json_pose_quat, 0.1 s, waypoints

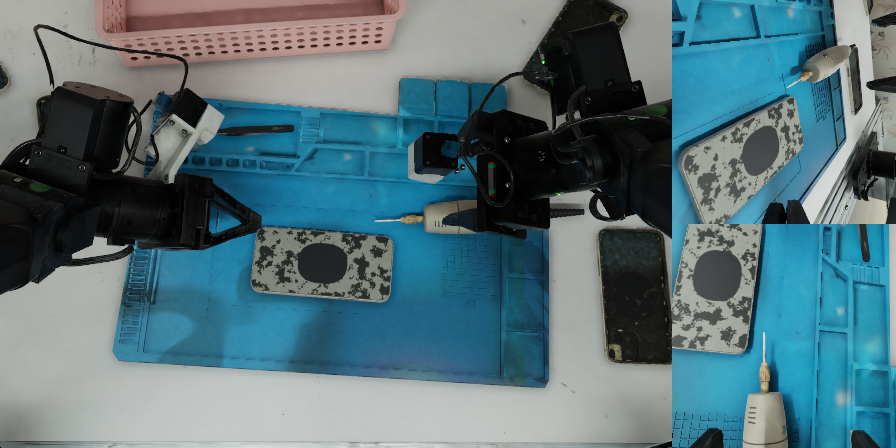R 293 -125 99, 13 60 -79, 99 -2 15, 59. L 258 78 94, 8 -82 -56, -23 -56 79, 0. Camera -5 -6 859, 32 0 -95, 0 -100 0
{"right": {"position": [0.293, -0.125, 0.099], "rotation": [0.169, -0.659, -0.679, -0.276], "gripper": 0.059}, "left": {"position": [0.258, 0.078, 0.094], "rotation": [0.460, 0.879, -0.086, 0.088], "gripper": 0.000}}

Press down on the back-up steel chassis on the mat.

{"right": {"position": [0.297, -0.141, 0.099], "rotation": [0.186, -0.629, -0.690, -0.306]}, "left": {"position": [0.250, 0.074, 0.078], "rotation": [0.459, 0.884, -0.068, 0.062]}}
